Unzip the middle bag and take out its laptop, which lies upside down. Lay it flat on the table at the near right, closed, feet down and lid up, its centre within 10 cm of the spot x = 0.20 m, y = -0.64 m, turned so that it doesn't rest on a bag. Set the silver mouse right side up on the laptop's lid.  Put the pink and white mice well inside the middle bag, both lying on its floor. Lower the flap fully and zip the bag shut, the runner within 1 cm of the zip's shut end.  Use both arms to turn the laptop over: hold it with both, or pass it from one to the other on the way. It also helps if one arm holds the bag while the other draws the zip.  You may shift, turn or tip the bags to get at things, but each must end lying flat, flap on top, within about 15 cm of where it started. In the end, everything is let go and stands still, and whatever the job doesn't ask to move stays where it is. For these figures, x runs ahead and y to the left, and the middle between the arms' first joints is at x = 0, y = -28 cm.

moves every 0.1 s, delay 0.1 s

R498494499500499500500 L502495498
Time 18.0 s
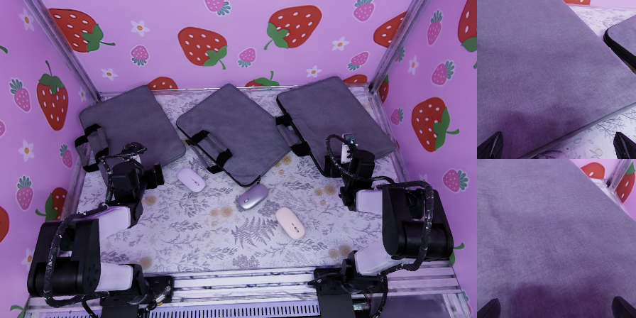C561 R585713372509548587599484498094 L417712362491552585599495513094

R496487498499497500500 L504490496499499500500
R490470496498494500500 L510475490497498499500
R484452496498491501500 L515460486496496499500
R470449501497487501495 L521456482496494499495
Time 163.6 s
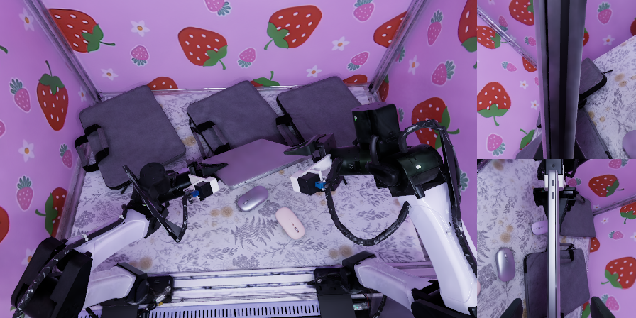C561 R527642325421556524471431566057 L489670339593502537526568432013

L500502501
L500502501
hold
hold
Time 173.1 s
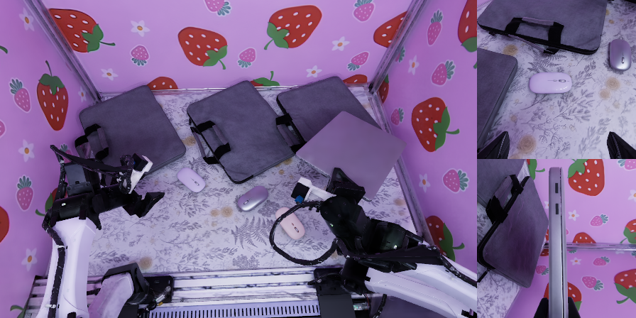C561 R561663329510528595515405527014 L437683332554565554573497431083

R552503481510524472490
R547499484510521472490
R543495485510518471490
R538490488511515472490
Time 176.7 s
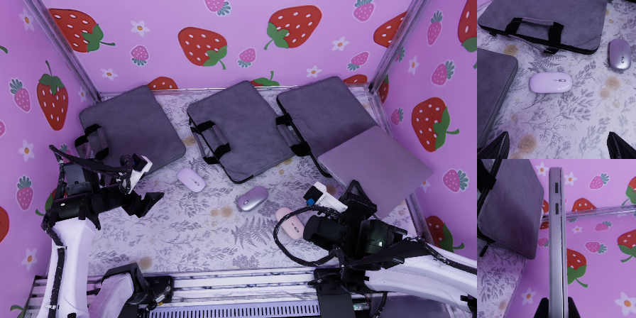C561 R571668323529525592522404519014 L437682331554565554573497431083

hold
R502498500
hold
hold
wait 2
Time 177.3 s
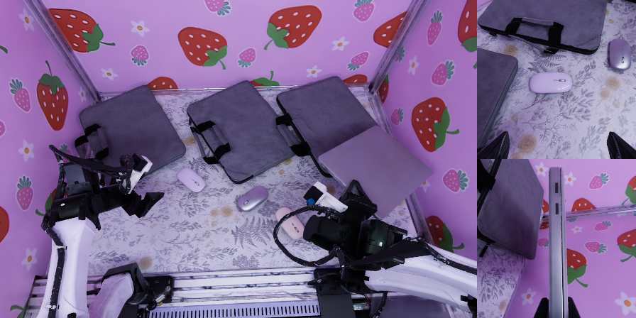C561 R571668323529525592523404519014 L437682331554565554573497431083

hold
R500498501
R500498501
R501499500501501499490
R502501499501502497490
R503504499501504497490
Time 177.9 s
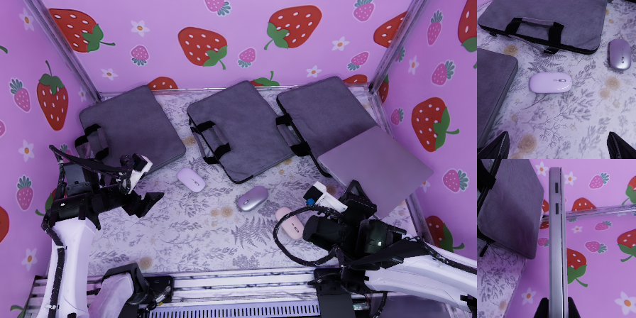C561 R571669323529525592522404519014 L437682331554565554573497431083

R505505498501505496490
R506506498501505497490
R507507497501505497490
R508507496501505497490
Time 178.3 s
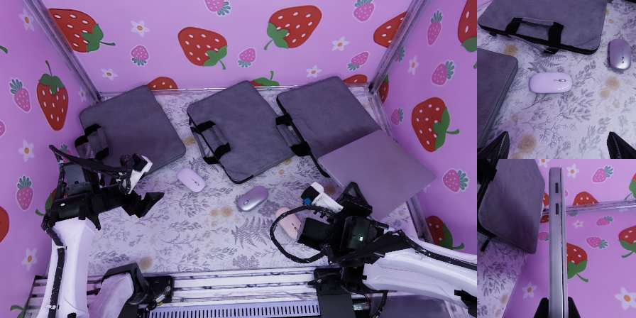C561 R571671323535526590521404519014 L437682331554565554573497431083

R508507496500505496490
R508507495499506496490
R509508495499506497490
R508511495499507499490
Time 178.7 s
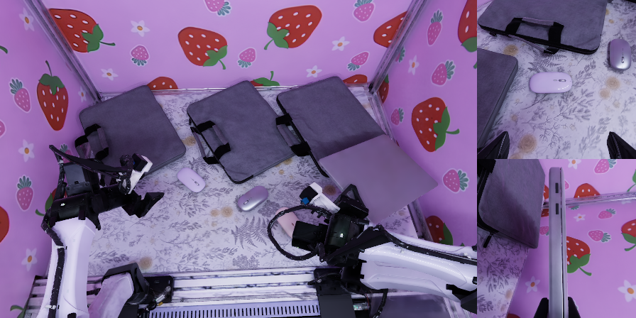C561 R571675323540525588521404517014 L437682331554565554573497431083

R507513495499507501490
R507516494498508502490
R508518493497510502490
R510521491495512501490
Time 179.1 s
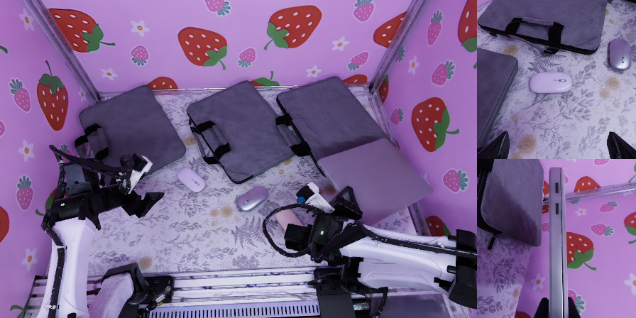C561 R570678323544523586525404513014 L437682331554565554573497431083

R512523489493514501490
R517526486492516499490
R520527483491518498490
R523526481490519496490
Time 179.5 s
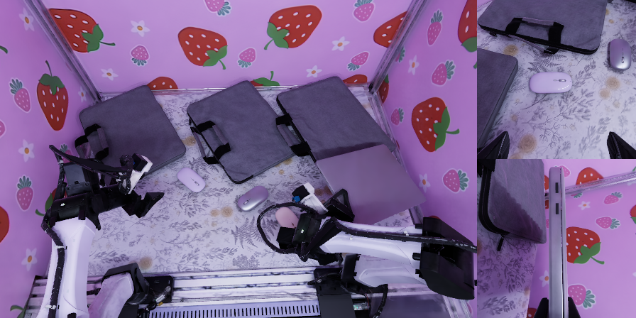C561 R568684323550523584529405509014 L437682331554565554573497431083

R525523479489520496490
R529519476488518494490
R532516473487516492490
R531514473487513493490
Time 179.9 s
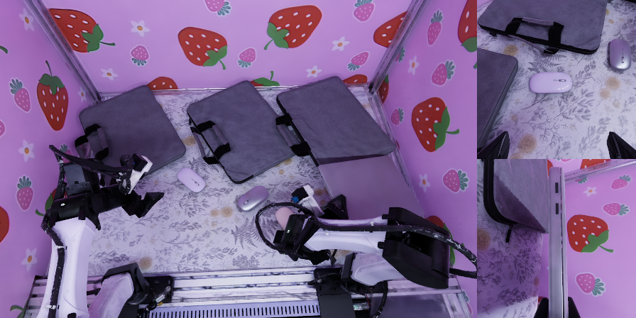C561 R569691322557524579532405506014 L437682331554565554573497431083

R529512475487511494490
R519515482491507499490
R511519488495504504490
R512522487494504504490
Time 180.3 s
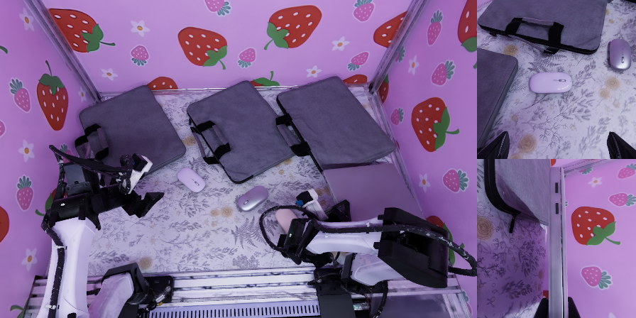C561 R572695320558526577535406506014 L437682331554565554573497431083

R515522485492504502490
R516516485490504498490
R516512486490505497490
R512518487485505500531
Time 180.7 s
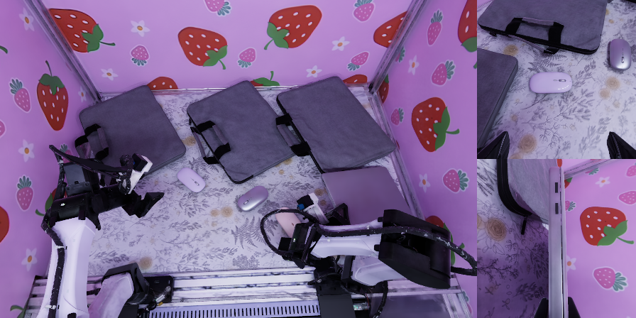C561 R572700320555528579539408506014 L437682331554565554573497431083

R511526488480504502531
R509537488472503505537
R506546487465503508514
R504553485461502509511
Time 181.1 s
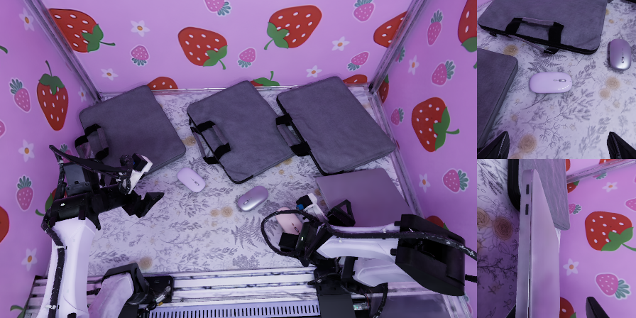C561 R573702321552534578538409514053 L437682331554565554573497431083

R499558483459500510500
R494560483459498511505
R489559483461497514500
R481550478468497515500
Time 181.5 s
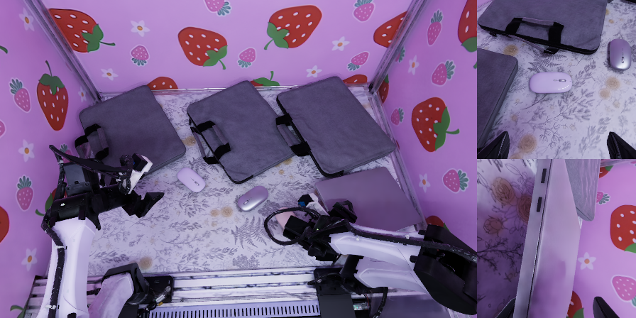C561 R575710321554551567538414534062 L437682331554565554573497431083

R474540472474497515500
R469533466480498513500
R470528461483502513500
R475519461485507513500
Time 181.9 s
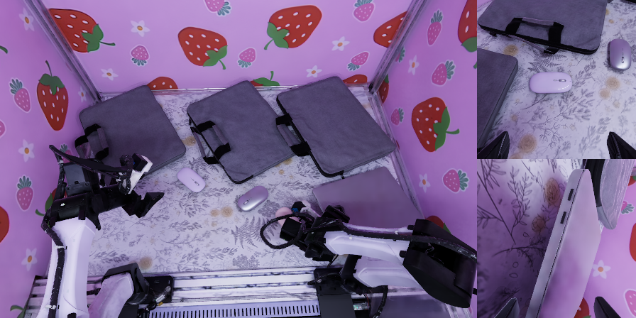C561 R570717318548559564534420549063 L437682331554565554573497431083

R483512461485511512500
R491496463485513511500
R497484464483513510500
R502480465483514508500
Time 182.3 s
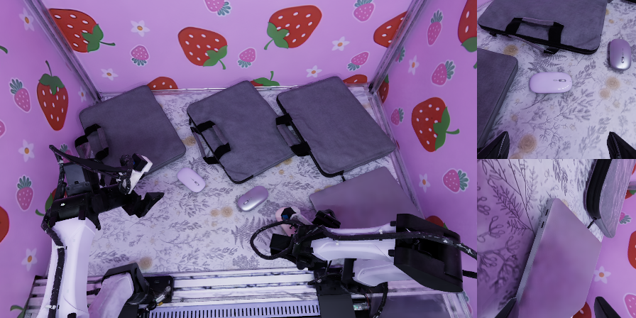C561 R562713315543560567535420549063 L437682331554565554573497431083

R506482466482513507500
R510497466481512504500
R511508468481512503500
R510516470481512504500
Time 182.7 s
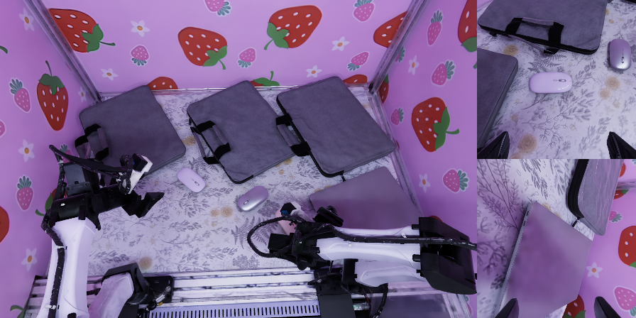C561 R561703313542561567538421548063 L437682331554565554573498431083

R507518471482512506500
R504519472482511507500
R504519472482511507500
R503518474483510507500
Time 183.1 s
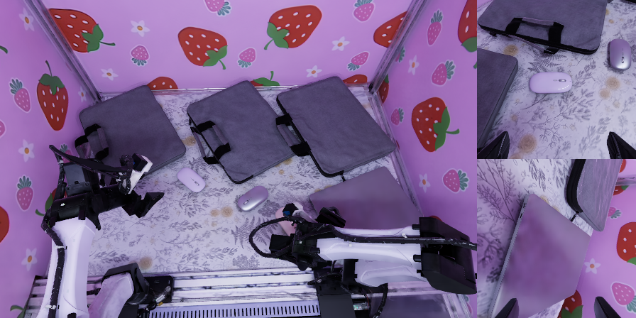C561 R562702312545561566538421548063 L437682331554565554573498431083

R502517476484509507500
R501516478485508506500
R500515481487507505500
R500513484488505503500
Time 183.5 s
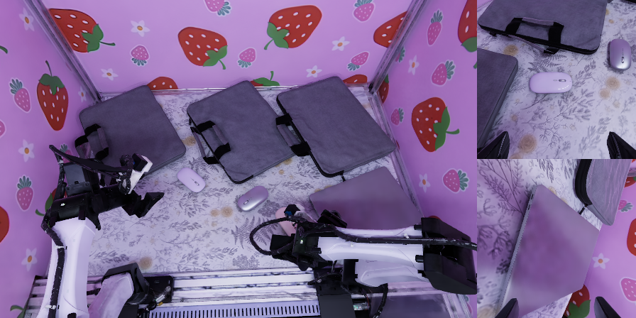C561 R563704310545566560542425550063 L437682331554565554572498431083

R501511486490504502500
R500509489492503502500
R500507492494502501500
R500505494496501501500
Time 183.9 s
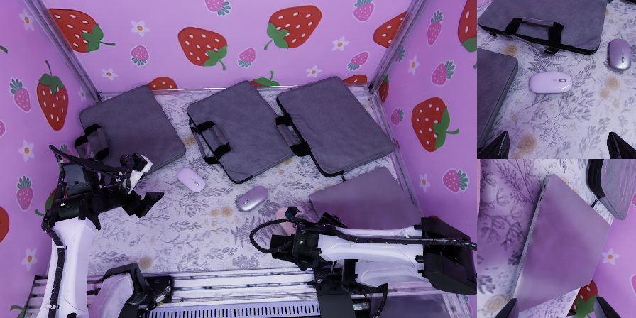C561 R563706307546570554546429554063 L437682331554565554572497431083

R500503497
hold
hold
hold
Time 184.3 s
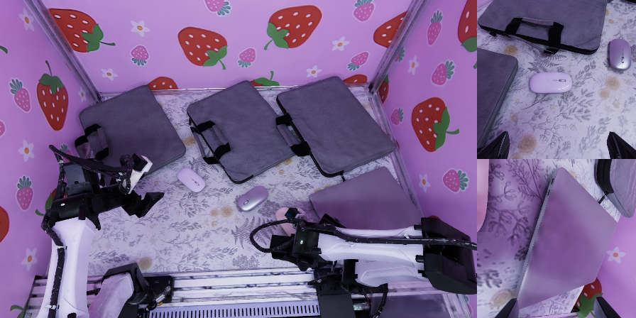C561 R563707306546572552547431555063 L437682331554565554572497431083

hold
R496499503501503501500
R493499505502506503500
R482498511504516508500
R472497516505524513500
R463496521507531517506
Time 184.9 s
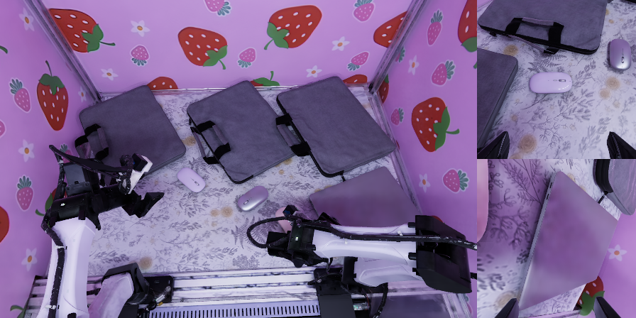C561 R560706307548573549552432551063 L437682331554565554572497431083

R460497522508535519506
R460498521509537520506
R461499520509538520500
R462498519509539520505
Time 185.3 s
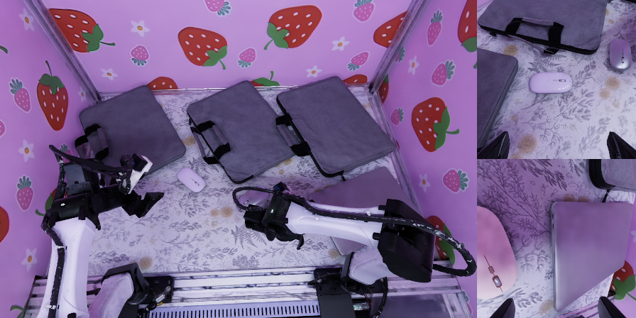C561 R546705314549579538576441526070 L437682331554565554572497431083

R462498519508540519500
R464498518507540519505
R465498517506540518500
R466498516506541518505
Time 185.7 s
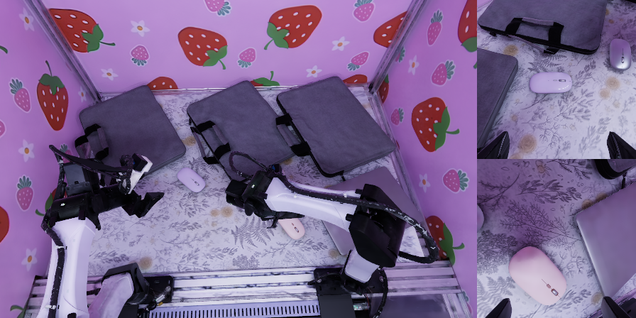C561 R531704321542586527590459490076 L437682331554565554572497431083

R465498516505541517500
R467501515505539516500
R469503515504538515500
R470510514504536514500
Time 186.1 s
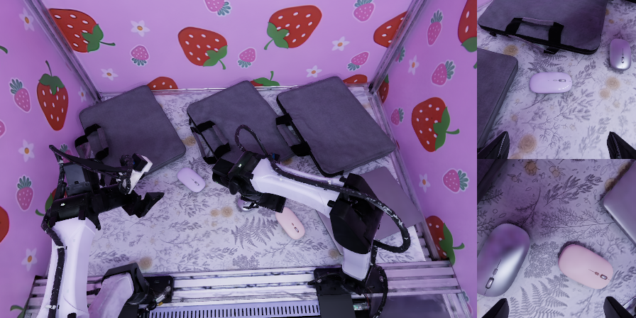C561 R518703328533593518587478455080 L437682331554565554572497431083

R468516516503536514500
R469526516503533514500
R468533518504531514500
R474530515504525511500
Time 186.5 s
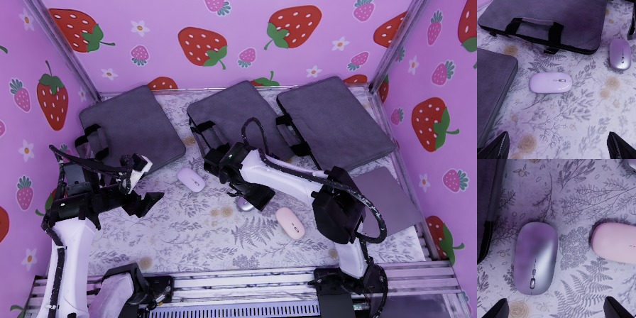C561 R508707332525596512570490430080 L437682331554565554572497431083

R477523514504520510500
R484513511503513507500
R490506509503509505500
R495504507502506503500
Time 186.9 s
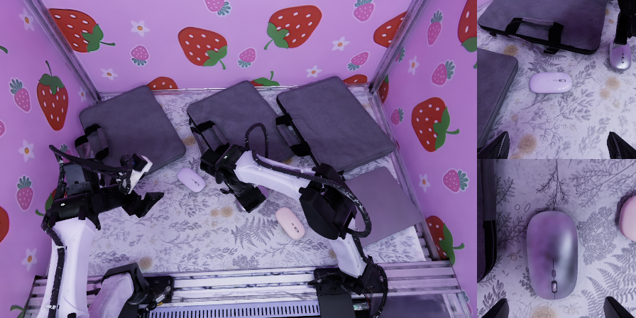C561 R503714334520598510558497419080 L437682331554565554572497431083

R497504506501504502500
R498504505500503501500
R499504505
R499504504
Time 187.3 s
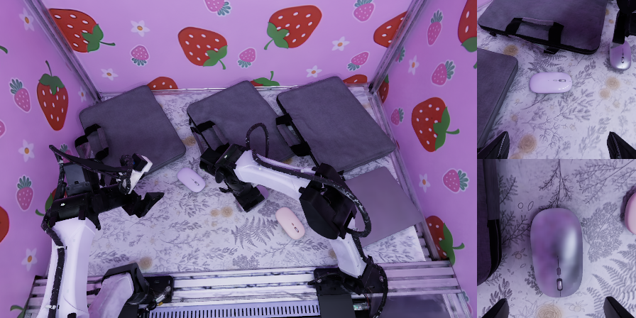C561 R502714335518598511556499417080 L437682331554565554572497431083

R499502502
hold
hold
hold
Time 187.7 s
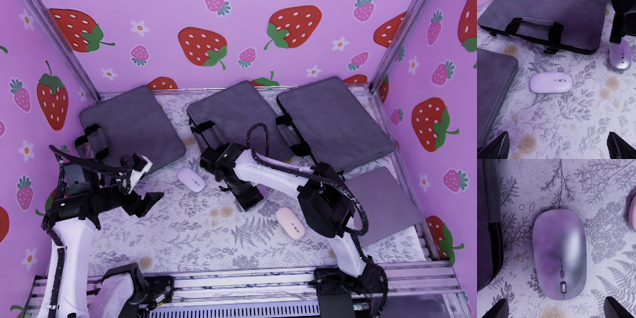C561 R502714336518598510555499416080 L437682331554565554572497431083

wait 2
R502505502501499500500
R504511504501498501500
R509524504
R516535503499498498500
R513534502
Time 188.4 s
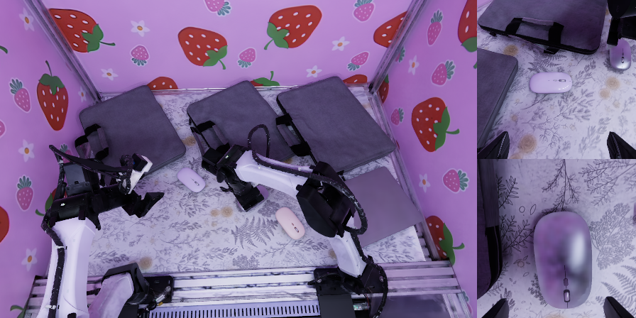C561 R503719337518598510554499416080 L437682331554565554572497431083

R506530503
R502523502
R502517501501498501500
R503509500
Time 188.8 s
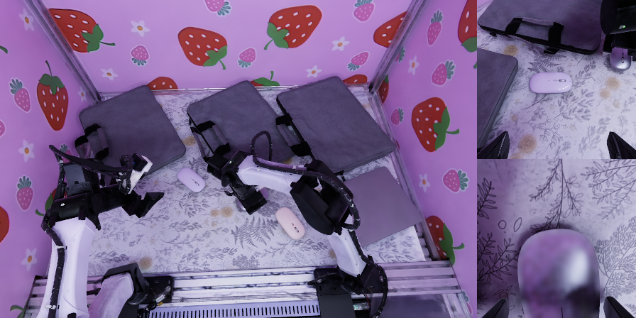C561 R505727337518598510555499416080 L437682331554565554572497431083

R505504499
R505502498500499499495
R505502498500499499495
R505502498500499499490
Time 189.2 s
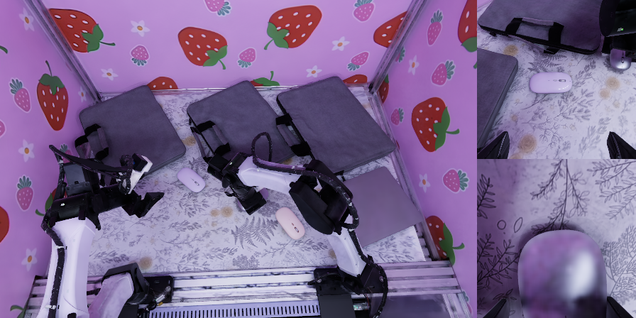C561 R505728338517598511555500416077 L437682331554565554572497431083

R506501498500499499490
R506501497500499498491
R506501497
R506501497
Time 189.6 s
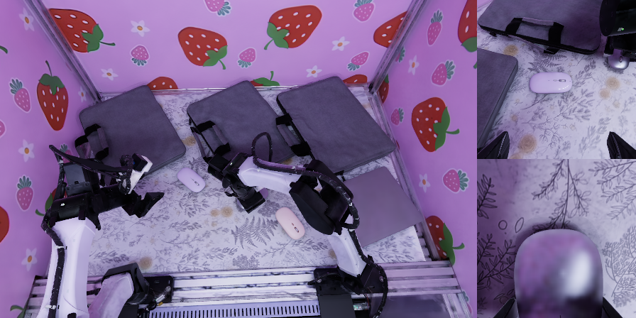C561 R505728338517598511555500416065 L437682332554565554572497431083

R505501498
R504501498
R503501499
R503501499499500499495
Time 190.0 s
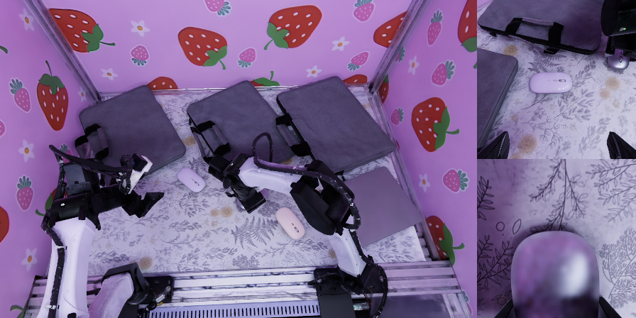C561 R505728338517598511555500417064 L437682332554565554572497431083

R503501499499500499495
R503501499499500499490
R502501498499500499490
R502501498499500499490
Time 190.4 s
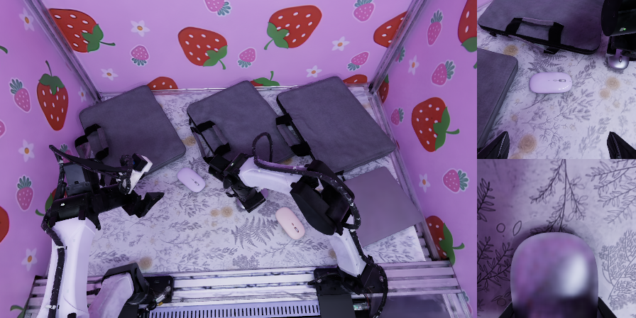C561 R505728338517598512555500417058 L437682332554565554572497431083

R502501498499500499495
R502501498499500499495
R502501499499500499495
R502501498499500499505
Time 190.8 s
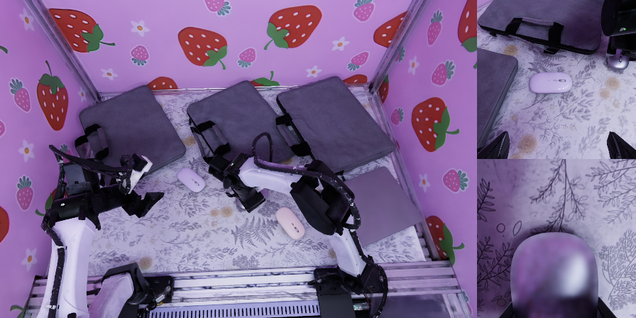C561 R505728338517598512555500417058 L437682332554565554572497431083

R502501499
R501501498
R501501498
R501501499
R501501499
R501501499
R501501499
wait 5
R498501501
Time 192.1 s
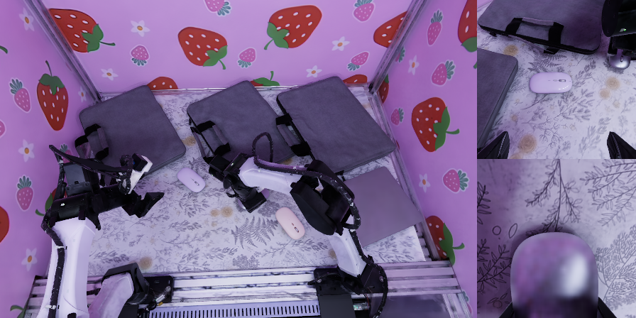C561 R506728337519598511556499417058 L437682332554565554572498431083

R498501501
R499495501 L506502499500503500500
R501488500 L511503498500505500500
R505471500 L526506497500513501500
R507454501 L539510495500520501500
R514445502503500504500 L554515494500528501500
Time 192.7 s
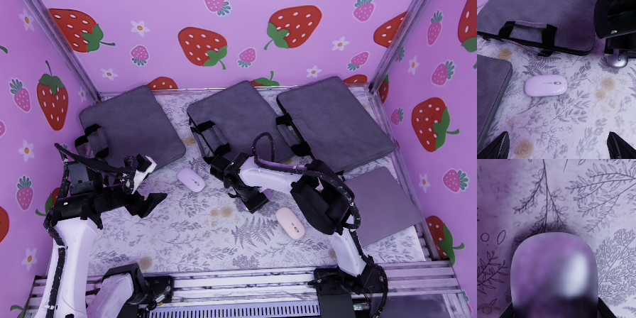C561 R510727335523597507555493417058 L441682331558565550567498426083

R517439505506500508500 L562519493500532501500
R533447503507499509500 L568520492501536501500
R549463499507499508500 L570518493502537501500
R562478495505498506500 L570515494503537500500
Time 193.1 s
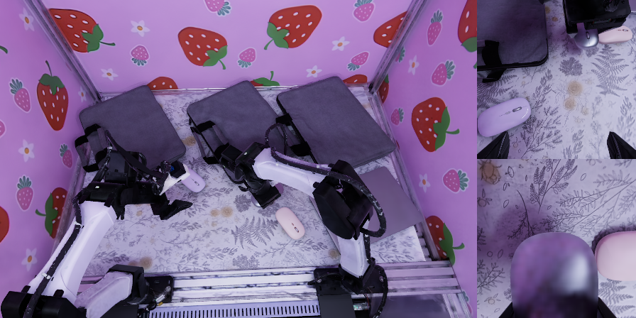C561 R520715335523597505554492416058 L462689328571567524537495407083

R564483499507498506500 L572510497505538499500
R561484504510496508500 L572510496505538498500
R560484507512495509500 L572512494504539498500
R561485509512494508500 L571514490503539498500
